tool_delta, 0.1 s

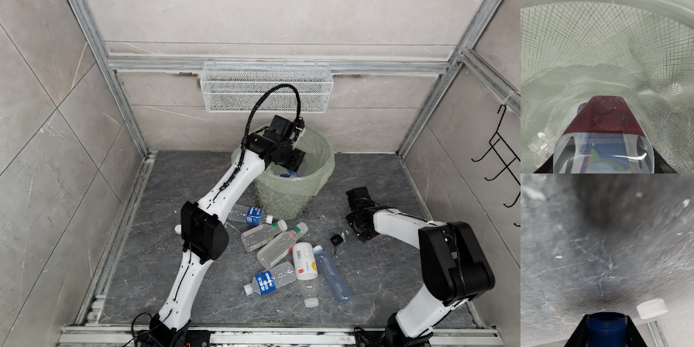R 372 846 472, 30 87 38, -48 -21 85, 30. L 116 638 612, 45 71 53, 80 -6 -60, 55. Camera 874, 1 76 65, 100 -1 0

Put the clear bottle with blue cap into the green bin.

R501499500500501500470 L501501498500500500460
